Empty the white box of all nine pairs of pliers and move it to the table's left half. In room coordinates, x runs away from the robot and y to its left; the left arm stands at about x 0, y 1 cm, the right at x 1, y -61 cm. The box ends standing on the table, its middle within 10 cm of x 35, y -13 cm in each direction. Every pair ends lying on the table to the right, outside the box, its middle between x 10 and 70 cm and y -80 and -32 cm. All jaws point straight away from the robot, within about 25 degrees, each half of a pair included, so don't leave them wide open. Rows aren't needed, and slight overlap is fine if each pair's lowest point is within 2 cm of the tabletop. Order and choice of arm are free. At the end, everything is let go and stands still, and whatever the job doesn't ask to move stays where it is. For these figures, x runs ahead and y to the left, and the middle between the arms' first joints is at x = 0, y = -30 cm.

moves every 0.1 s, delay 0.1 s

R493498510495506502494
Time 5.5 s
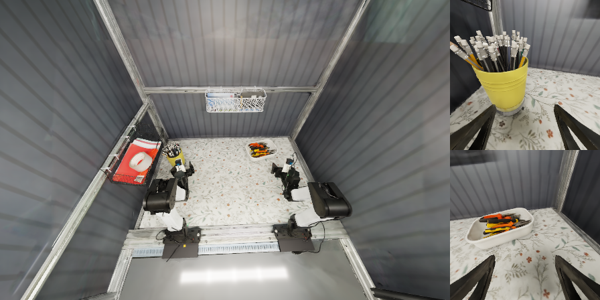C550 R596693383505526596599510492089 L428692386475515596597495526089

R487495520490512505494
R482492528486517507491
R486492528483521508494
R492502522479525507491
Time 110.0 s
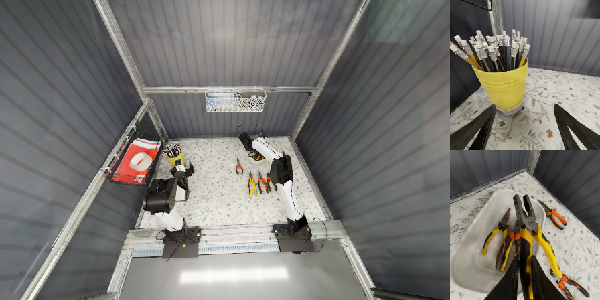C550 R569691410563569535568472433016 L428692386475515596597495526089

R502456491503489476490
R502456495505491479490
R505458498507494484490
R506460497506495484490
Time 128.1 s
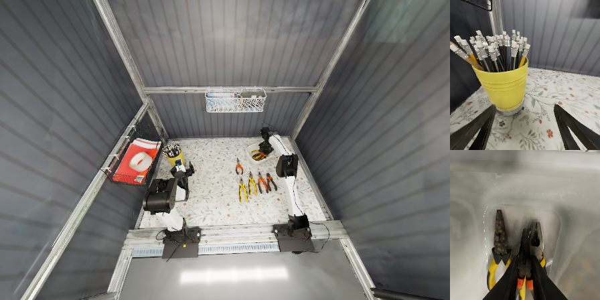C550 R582714425509598518554510416018 L428692386475515596597495526089

R499499501501500500482
R499482500502500500490
R500464501504500501490
R501447502508500501490
R501435503511500501490
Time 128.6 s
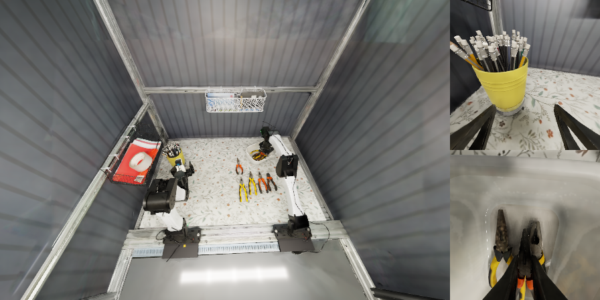C550 R581711425509598519554511416018 L428692386475515596597495526089

R500432500512500501490
R500420501515500501490
R501429502514500501490
R501444502512500501490
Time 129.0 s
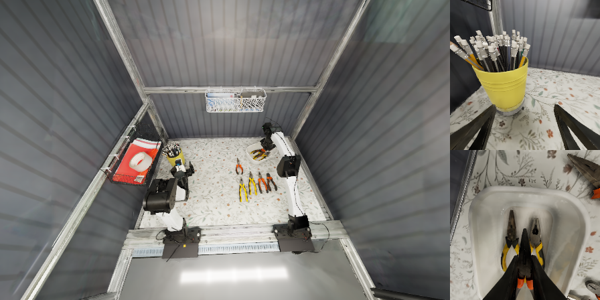C550 R581700425508597524554516417018 L428692386475515596597495526089

R501460501509500500490
R501471501506500500490
R501473503507500500490
R501471504507500500490
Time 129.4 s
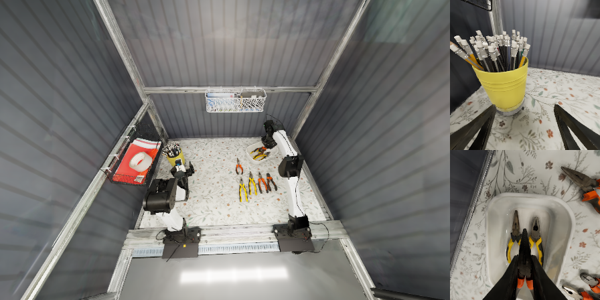C550 R582695425508596527554519418018 L428692386475515596597495526089

R501475503506500500490
R501478503506500500490
R501484501504500500490
R501492501
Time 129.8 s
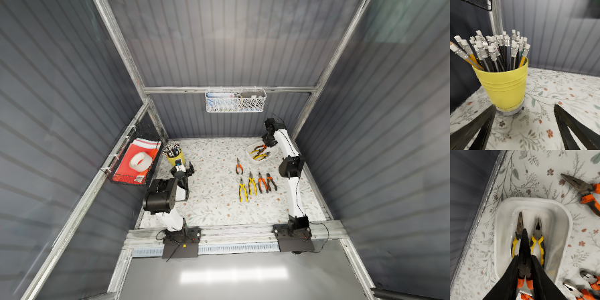C550 R581689425507595531553523419018 L428692386475515596597495526089

R501501502
R501508502
R500509502
R500508502
R500508502
R500508502
R500508501
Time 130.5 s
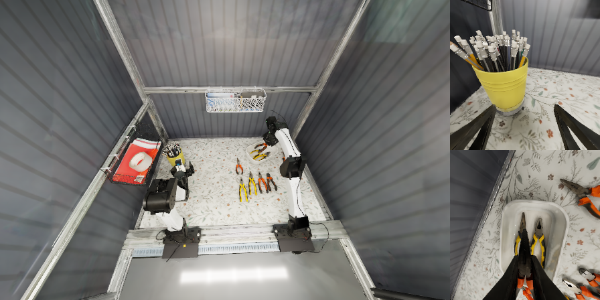C550 R581686425507594534553525419018 L428692386475515596597495526089

R500509501
R500507500
R500503500
hold
